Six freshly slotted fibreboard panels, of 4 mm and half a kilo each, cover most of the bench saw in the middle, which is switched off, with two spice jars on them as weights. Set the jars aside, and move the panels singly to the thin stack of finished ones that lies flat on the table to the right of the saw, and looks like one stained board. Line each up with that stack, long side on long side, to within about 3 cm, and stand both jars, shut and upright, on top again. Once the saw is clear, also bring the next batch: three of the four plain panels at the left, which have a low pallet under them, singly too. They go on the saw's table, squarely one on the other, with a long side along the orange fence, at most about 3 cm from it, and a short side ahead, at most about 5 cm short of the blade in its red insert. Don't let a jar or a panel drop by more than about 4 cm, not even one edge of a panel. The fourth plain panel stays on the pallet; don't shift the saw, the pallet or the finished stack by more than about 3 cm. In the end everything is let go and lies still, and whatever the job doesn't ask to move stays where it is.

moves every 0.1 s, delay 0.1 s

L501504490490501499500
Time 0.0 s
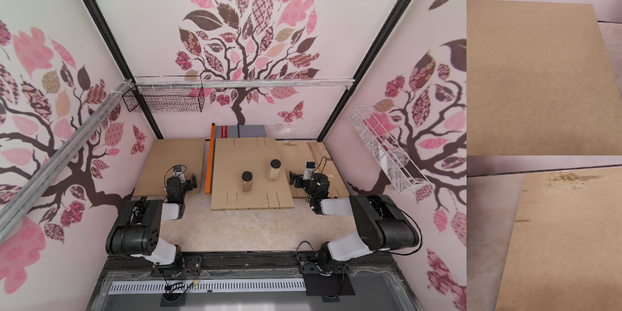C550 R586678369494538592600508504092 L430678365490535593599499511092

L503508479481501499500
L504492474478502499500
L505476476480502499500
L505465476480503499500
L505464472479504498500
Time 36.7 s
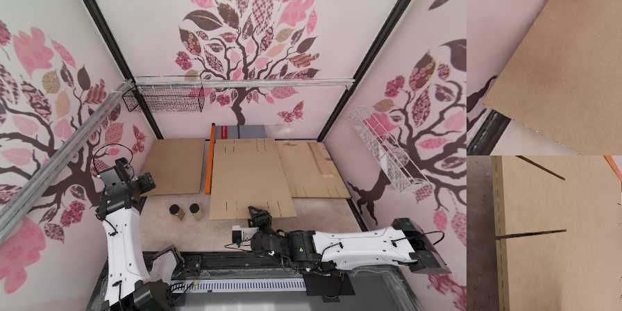C550 R513656305458550576501417555055 L398640333465565567588499547075

R516528495490503491500
R517529497492504491500
R518530498494504490500
R518531499494505489500
R518531499495504489500
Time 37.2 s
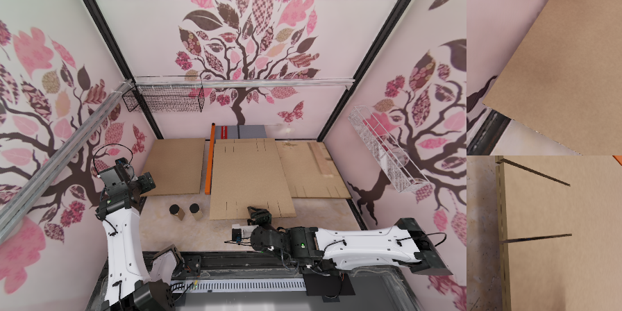C550 R513656304457555571502421562055 L398640333465565567588499547075

R517529499496503488500
R515525499497502489500
R513520499498501491500
R510514499499500493500
R505507499500500496500
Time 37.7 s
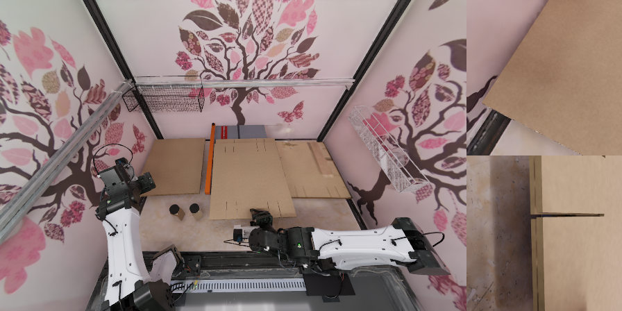C550 R516662304464561570498424565055 L398640333465565567588499547075

R501502500
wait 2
R499498500
R499498500
R499498500
R499498500
R499498500
R499498500
R499498500
R498497501500499500490
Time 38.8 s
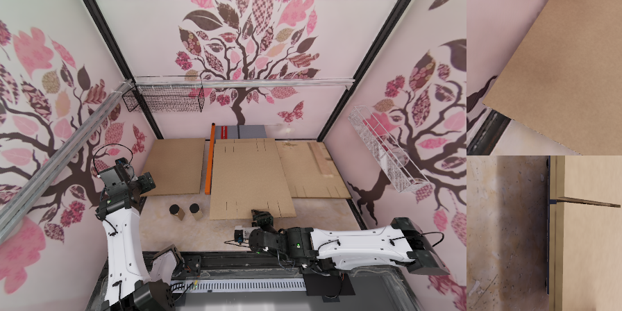C550 R517663304466562570496424565055 L398640333465565567588499547075

R496495502500498500490
R494493503500499500485
R492491503500499501490
R490487506502500503473
R490484508505501504478
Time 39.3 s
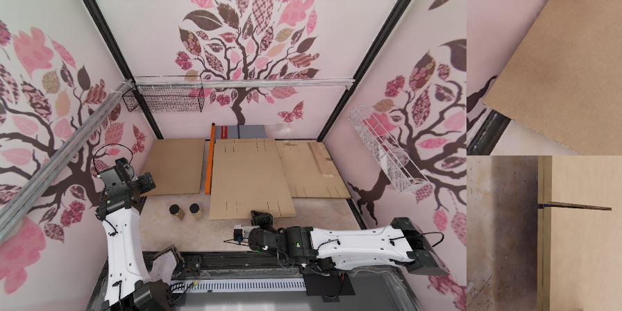C550 R517661305466560572496422563026 L398640333465565567588499547075

R491480506517502506483
R491475504529503508486
R494477501535503508485
R495478498535502509488
R494478497530502509490
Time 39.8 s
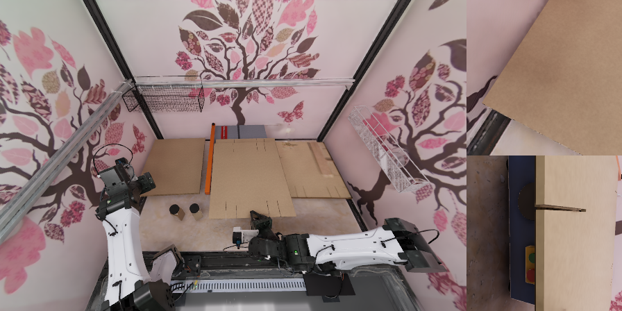C550 R516660306465540585497409542016 L398640333465565567588499547075

R494477497526501508492
R494477497521501508493
R495478497518500508494
R496483497515499506490
R497487496513499504490
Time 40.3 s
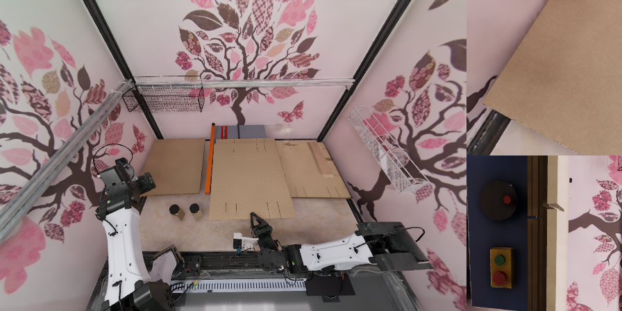C550 R516660306465513593498401514010 L398640333465565567588499547075

R497494496507498501516
R497502496503497498517
R498506496499497495530
R498512497498497493517
R497510497497497494526
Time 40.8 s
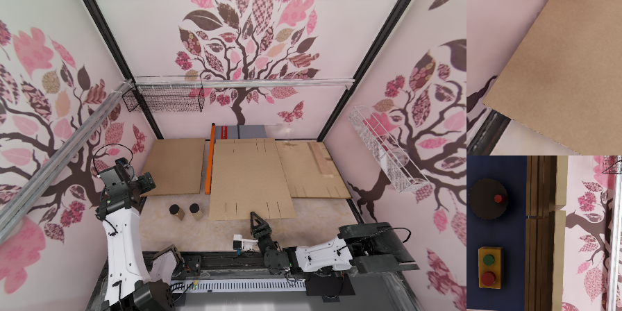C550 R516661305465508593494400506036 L398640333465565567588499547075

R495503497497497497518
R495498497497497500509
R493495497498497503500
R493494497498498504500
R493495498498498504500
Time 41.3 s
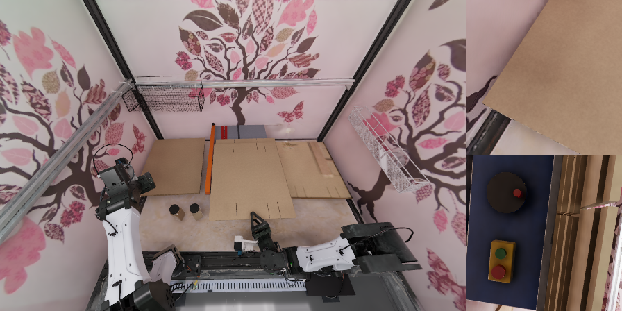C550 R517664305465512593487401507058 L398640333465565567588499547075

R493495498498498504500
R495495498499498503500
R497496498499498502500
R498497499
R499498499
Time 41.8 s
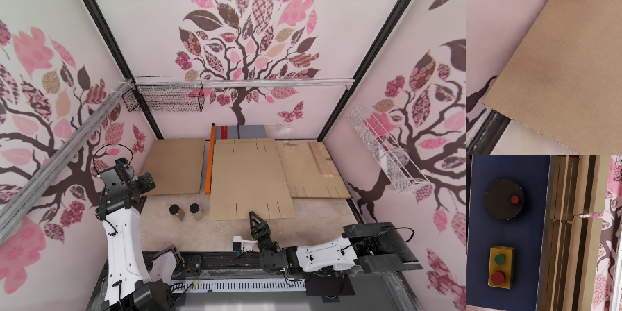C550 R516663305464512592489401509058 L398640333465565567588499547075

hold
hold
hold
R497498507500499502500
R493496513500498504500
R495502514501499505500
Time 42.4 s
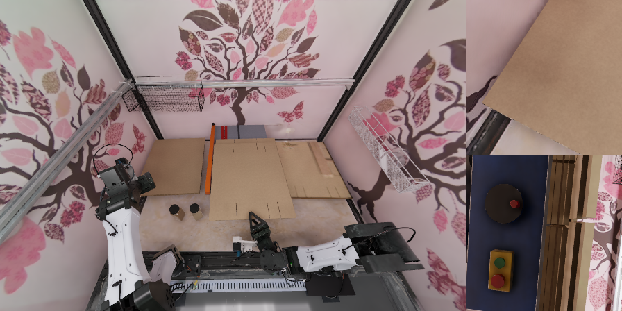C550 R515663305462512592491401509058 L398640333465565567588499547075

R499510514501501505500
R503525508501502501500
R508534506500503498500
R511530500501504496500
R514524494501504493500
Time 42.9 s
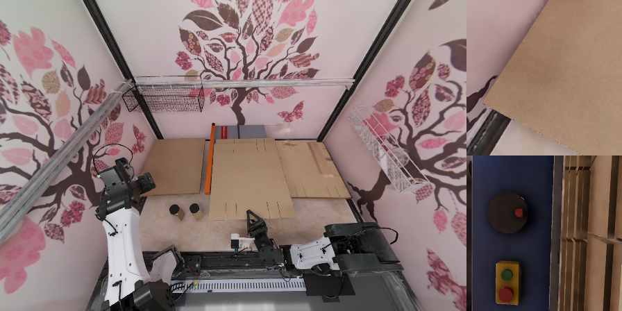C550 R513666308462510592497400509058 L398640333465565567588499547075

R516524488500504489500
R516525484500503487500
R515525483501502486500
R514525483501502486500
R513525482502500484500
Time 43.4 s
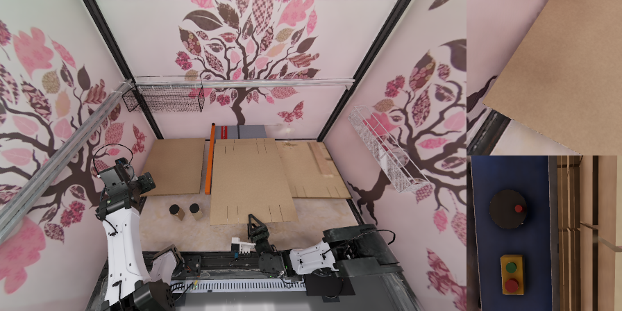C550 R514667302465508593502400510059 L398640333465565567588499547075

R512525481502499482500
R508510486502497485500
R504494492501496488500
R504495497501497490500
R502497500500499494500
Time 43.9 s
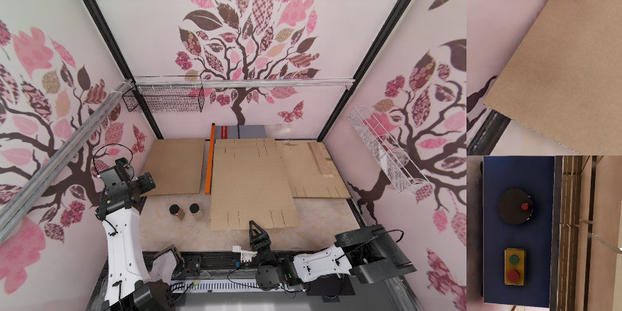C550 R515665297463510593495401509059 L398640333465565567588499547075

R501504500501500495500
R502506501501500495500
R502505501501500496500
R502505501501500496500
R502505501501500497500
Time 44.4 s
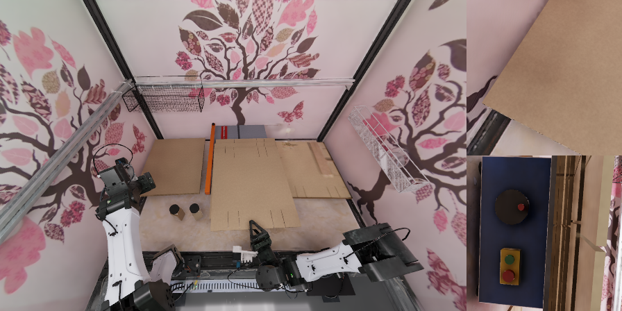C550 R515664297463511592493401509059 L398640333465565567588499547075

R502504501
R502504501
R502503501
R502503501
hold
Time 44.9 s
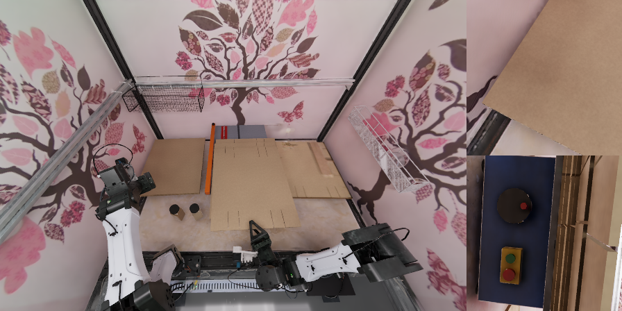C550 R515665297463511592490401508059 L398640333465565567588499547075

hold
hold
hold
hold
R500491500502500503480
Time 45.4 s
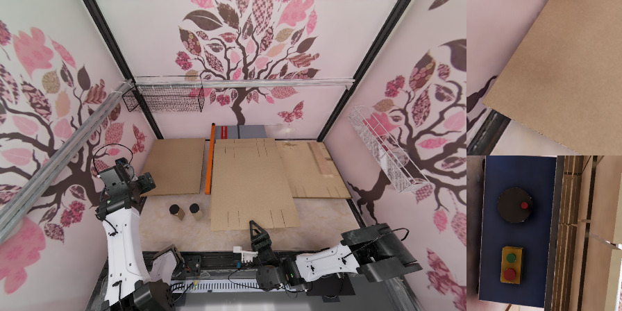C550 R515665297463511592491401508059 L398640333465565567588499547075

R499482501503499507480
R501479502504499508470
R503480503505499507480
R503483503505499507470
R504488504505500504480
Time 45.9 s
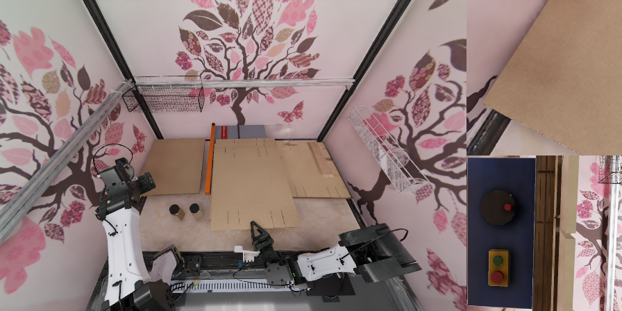C550 R516660297461504592498400504007 L398640333465565567588499547075

R504497503504500499494
R503503503503500496500
R502496503503501494500
R502488503503502493500
R501480502503502496497
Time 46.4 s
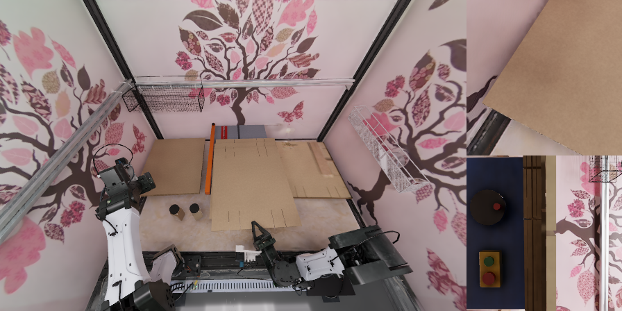C550 R517660297460501592499400501004 L398640333465565567588499547075

R500472502502503499497
R499477502502503500497
R499478502501503502497
R499481502500502503497
R499481502500503504497
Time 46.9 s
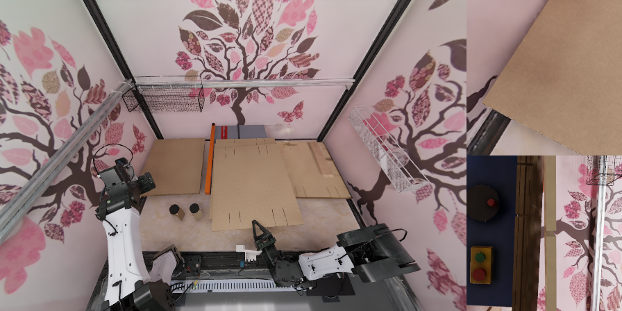C550 R517657297460502592494400499004 L398640333465565567588499547075

R499482502500503504497
R498482502500503505497
R499484502500502505497
R501488502500502504497
R501493501
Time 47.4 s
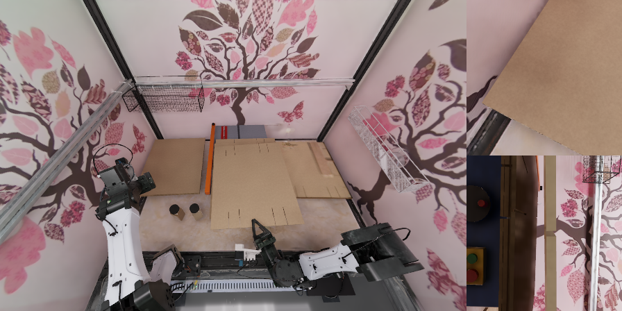C550 R517654298462501592496400499004 L398640333465565567588499547075

R500496500
R499498499
R498499499
R498500499
R498501499
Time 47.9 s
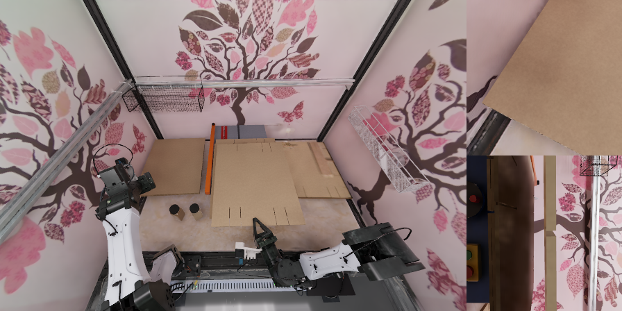C550 R517652298464500593498400499004 L398640333465565567588499547075

R498501499
R498501499
R498501499
R499501499
R499501499
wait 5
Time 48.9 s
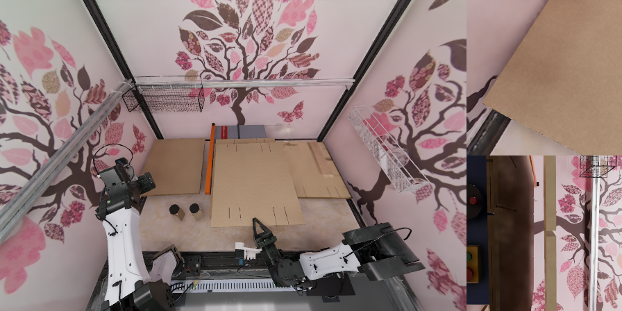C550 R517652298463500593498400499004 L398640333465565567588499547075

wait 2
R499498508500496497497
R498495515500493494497
R507483532500491496497
R517476543499490498497
R535475550501490501497
R547476550502490504497
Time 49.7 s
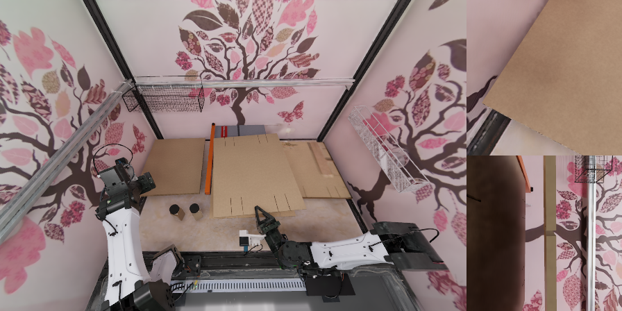C550 R521644310458500591499400499004 L398640333465565567588499547075

R552476544506489506497
R549471537509488508497
R542464528514486507497
R535456521518484507497
R531454515521483503497
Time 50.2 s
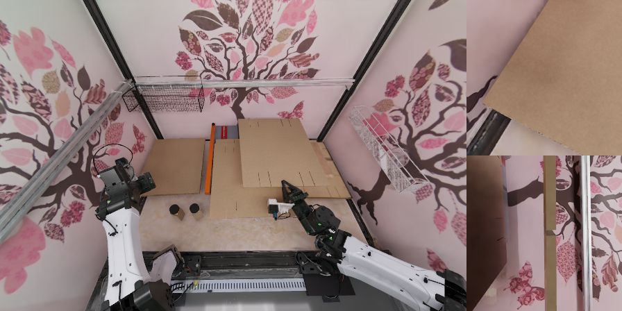C550 R553638335463495593502400496004 L398640333465565567588499547075

R532452511523483501497
R538456506523484498497
R543458504523486495497
R553461499522489493497
R560464496521491490497
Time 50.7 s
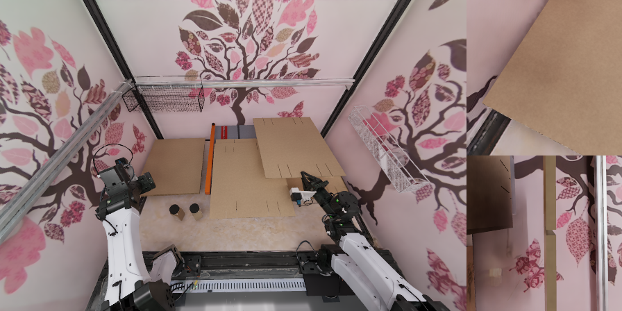C550 R576643345461500592503400501004 L398640333465565567588499547075

R565467495520495489497
R565470497518497486497
R548478498517497483497
R533486499516496480497
R513498498515495478497
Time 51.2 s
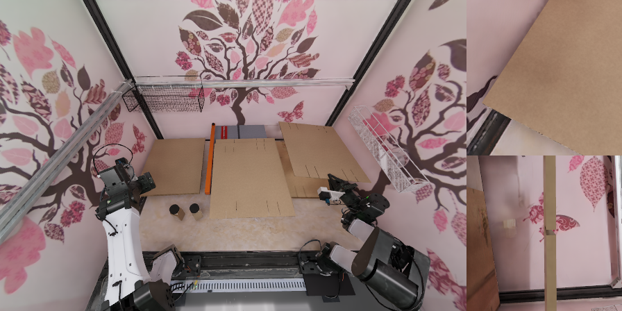C550 R610651346471503596509401505004 L398640333465565567588499547075

R501508498512493479497
R496515498510493480497
R496522496508494481497
R498526495506496484497
R500528495504497487497
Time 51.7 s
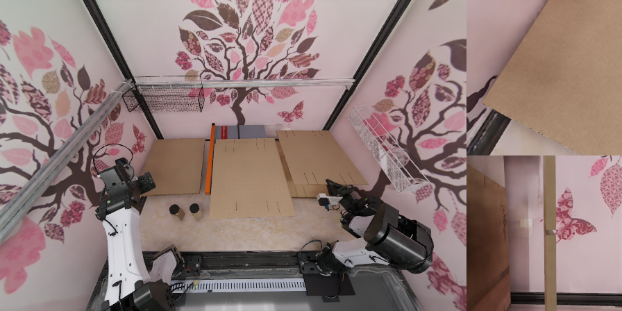C550 R610664346464507593501400509004 L398640333465565567588499547075

R500525496501498492497
R498521496498498497497
R497516497497499499497
R497516497495499502497
R500516497493502504519
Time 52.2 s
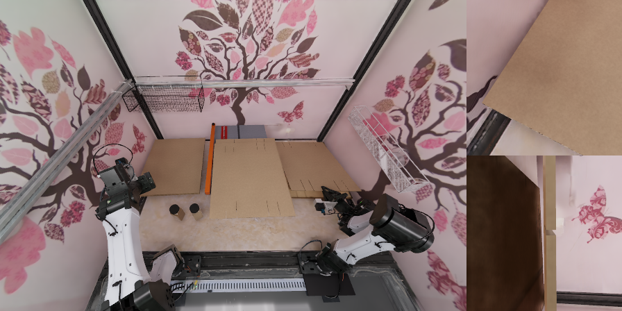C550 R610677345464516592503402518004 L398640333465565567588499547075

R502519498489505508519
R506526495479514507522
R509533493471521504509
R509530491466525499514
R508534488463527498510
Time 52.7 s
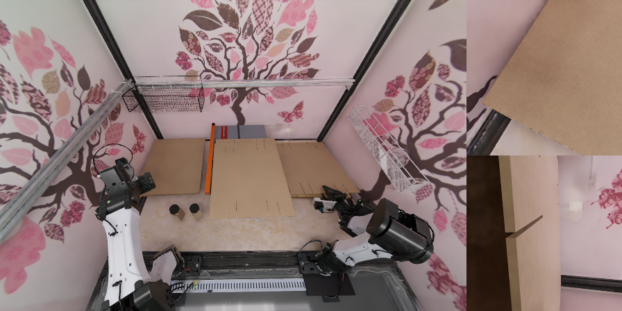C550 R612680345476528593502404530032 L398640333465565567588499547075

R505538486460524498513
R504539484459521498508
R503540483458516500510
R501538482457511501506
R500534485458507502509
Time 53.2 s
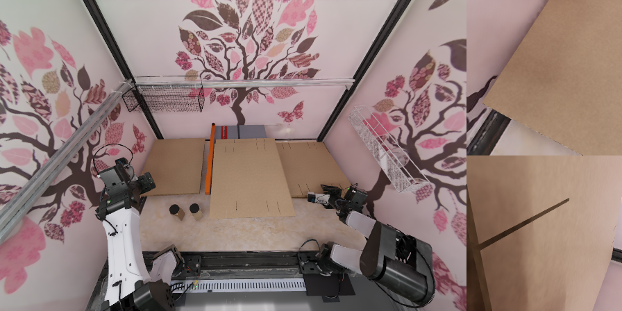C550 R613685346498565576501424565052 L398640333465565567588499547075

R498533487459504502506
R496528479468502503500
R494522471478501504500
R492520461483502505500
R490517460486502506500
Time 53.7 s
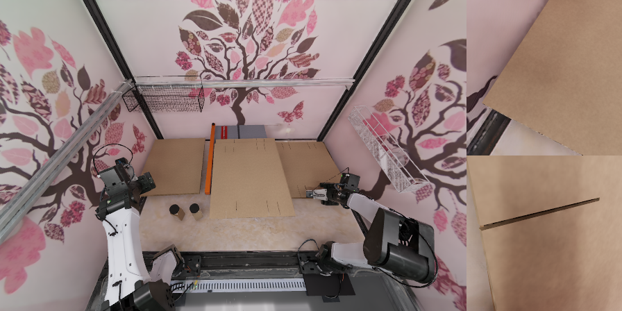C550 R613690344499584554499446584058 L398640333465565567588499547075

R492503468493502506500
R491495474499501507500
R490484480504500507500
R490479484507499507500
R492480485507500505500
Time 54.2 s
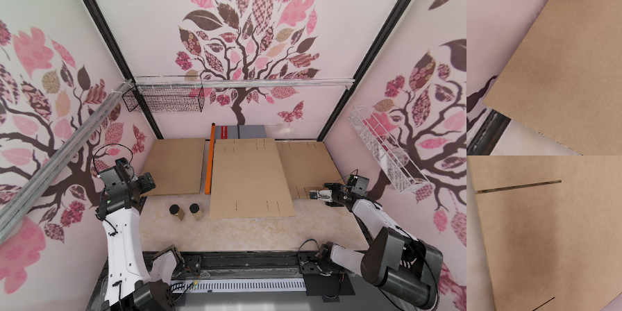C550 R614679342500578563497437578058 L398640333465565567588499547075

R495483486506501504500
R494497487501501505500
R493511487496501507500
R492522487492501508500
R493524487491501508500
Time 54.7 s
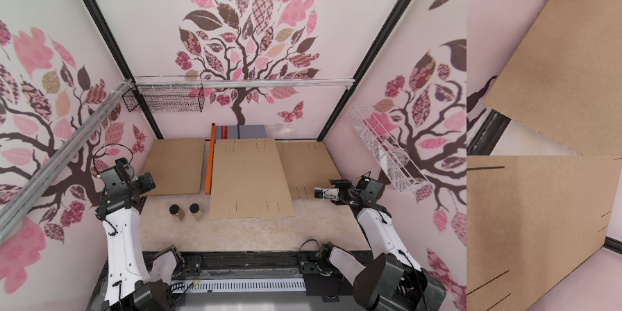C550 R614667342502567574494426567058 L398640333465565567588499547075

R493524487491502508500
R493524487491502508500
R494522489492502507500
R496516492494502506500
R498507496497501504500
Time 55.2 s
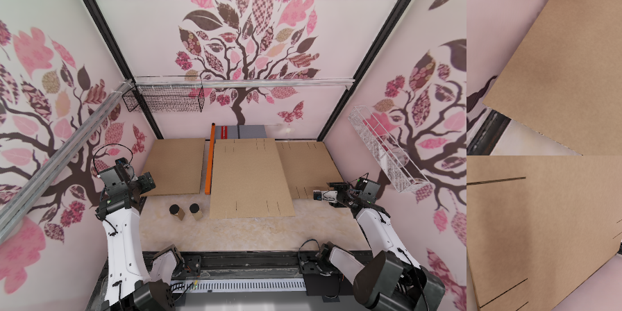C550 R613673339499572569498431572058 L398640333465565567588499547075

R499502499
hold
hold
hold
R498482506509500501500
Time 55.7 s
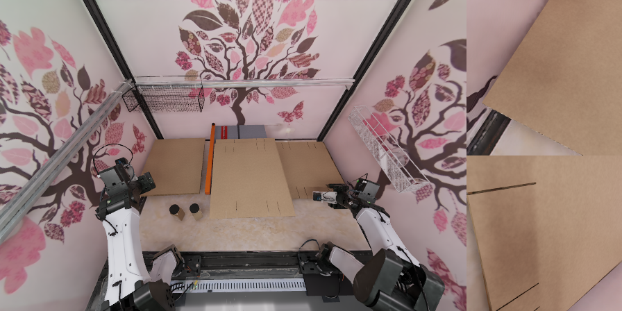C550 R613673338498573569500431573058 L398640333465565567588499547075

R495464511518499502500
R492443511529500502500
R489428511536500501500
R478436504532499501500
R469449499526498502500
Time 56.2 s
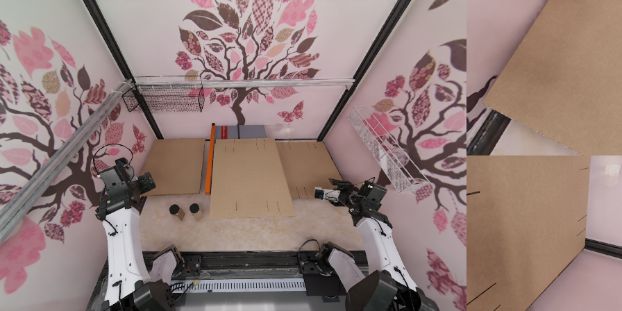C550 R610659340497553585502415553058 L398640333465565567588499547075

R452467493518494502500
R439478489514492502500
R436480488513492501500
R439480489513494501500
R448481490512498502500
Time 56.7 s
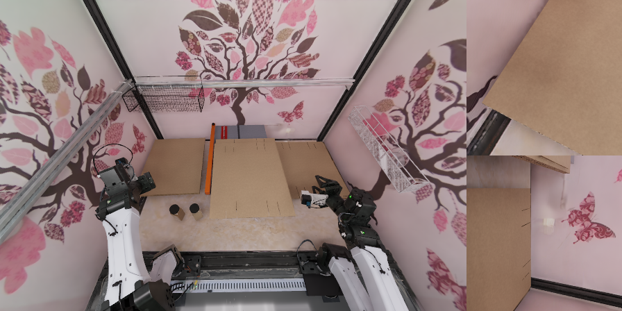C550 R583647336478531593496405531058 L398640333465565567588499547075

R454482491512501502500
R462478488513505503500
R466475486514507505500
R470475482513510507500
R471477480512512508500
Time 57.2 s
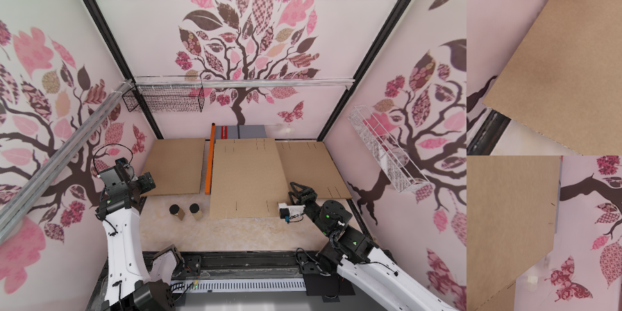C550 R555645326460523589490403521058 L398640333465565567588499547075

R470481473510514509500
R469483467508515510500
R464483459507514511500
R459480454507513513500
R455477454506511517500
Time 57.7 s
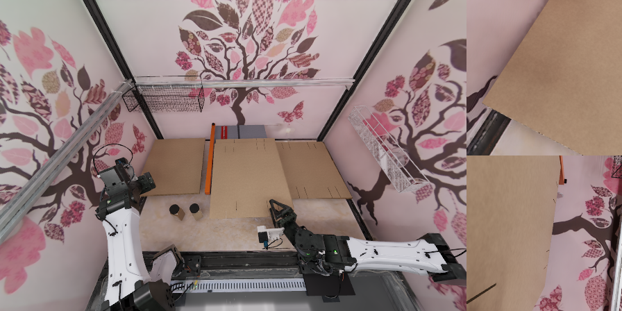C550 R529649306455520587483402513058 L398640333465565567588499547075

R454478456504509520500
R469502477501510519500
R481522494500511518500
R495534506501511510500
R503537509503510502500
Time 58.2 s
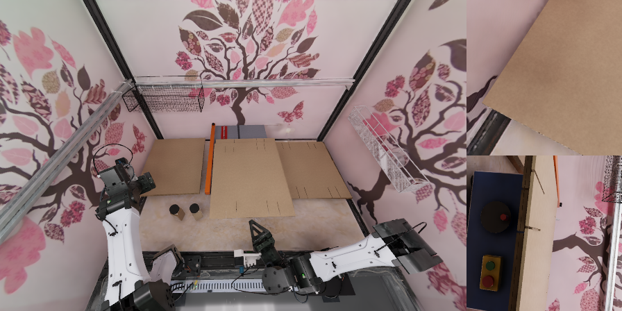C550 R514657294455515588487401510058 L398640333465565567588499547075

R506515508502508504500
R505498506502507507500
R504488504502506509500
R505488504502506508500
R505490504502505506500
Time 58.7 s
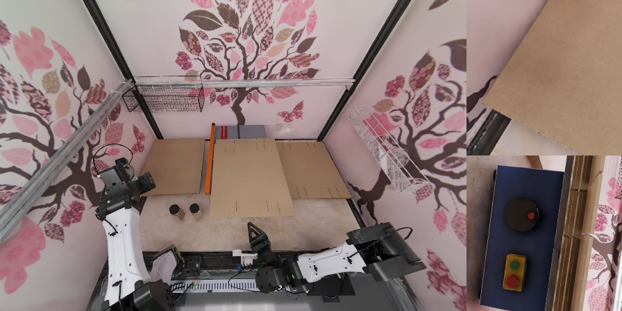C550 R514666295458515590485402510058 L398640333465565567588499547075

R506492504502505504500
R505493504502505503500
R504495503502503502500
R502496501
R501498500
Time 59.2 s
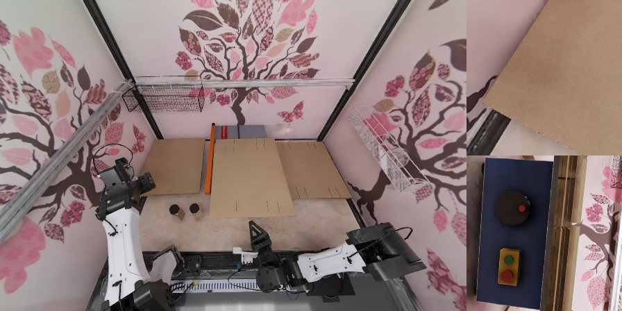C550 R515664296462512592490401509058 L398640333465565567588499547075

hold
hold
hold
hold
R494496509500497500500
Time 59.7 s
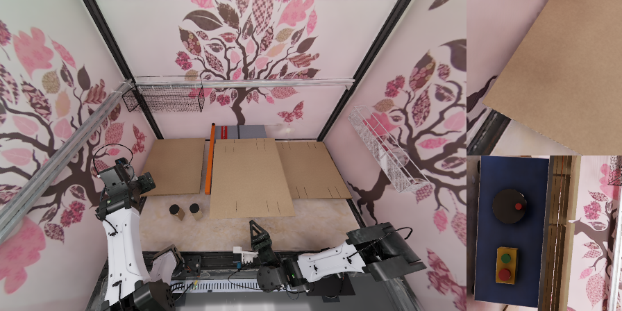C550 R515663296462511592491401508058 L398640333465565567588499547075

R488490519500494500500
R490488529500495501500
R491487531500495502500
R493487519501496505481
R494486509501497507481
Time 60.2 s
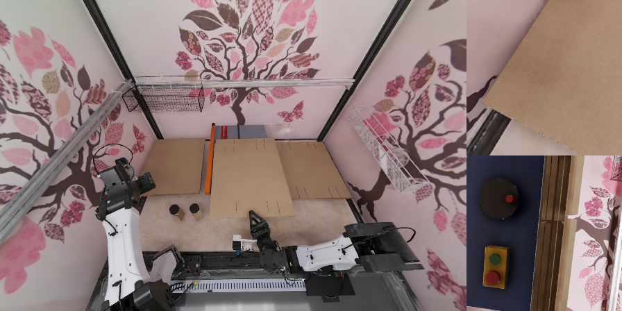C550 R516661308465511593489401508050 L398640333465565567588499547075

R493486500502497508470
R493488499502497507479
R494492498502497506470
R494494499502497506480
R494493499502498504494
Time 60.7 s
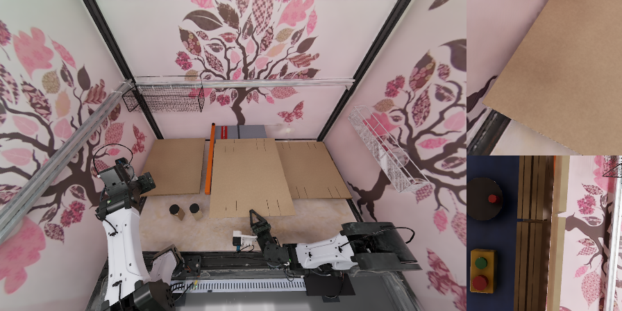C550 R515658309464507593496400506005 L398640333465565567588499547075

R495500499502497497500
R495489499503497497500
R495478499504497498500
R495479499504498499497
R494482499503498499497
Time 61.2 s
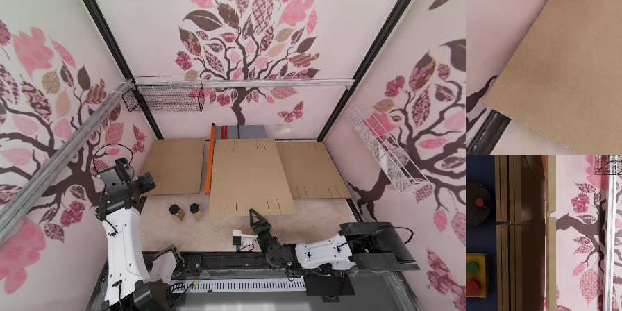C550 R515656309464504593497400504004 L398640333465565567588499547075

R494485499502498501497
R493485499502498502497
R494485499502498502497
R493485499501498503497
R494485499501498504497
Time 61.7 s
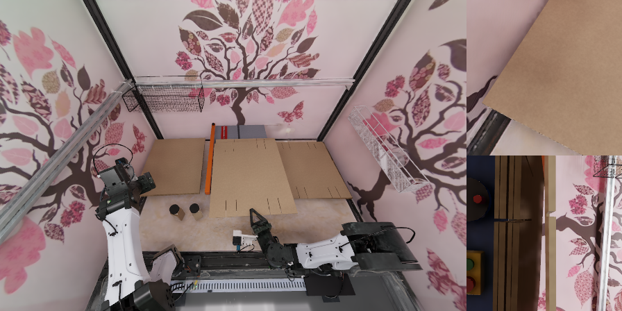C550 R515656309464504593494400502004 L398640333465565567588499547075

R494486499501498505497
R495487499500499505497
R496488499500499506497
R497490499500499506497
R499495499500499504497
